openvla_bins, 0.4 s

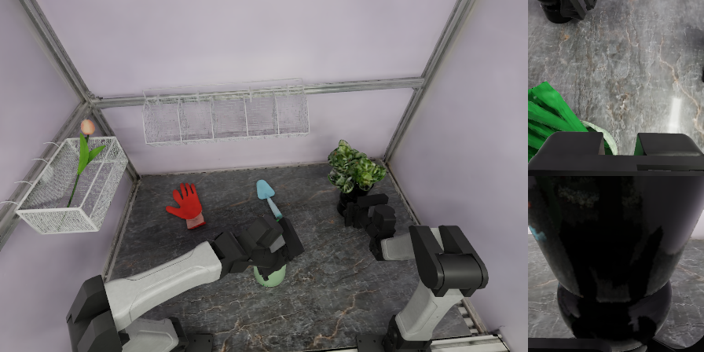R 341 139 965, -13 -47 87, 99 -12 8, 67. L 37 260 717, 61 34 72, 34 70 -62, 4. Camera 858, -2 -66 -75

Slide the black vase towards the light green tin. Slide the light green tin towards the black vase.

122 134 123 127 97 94 192 161 143 120 129 133 134 50
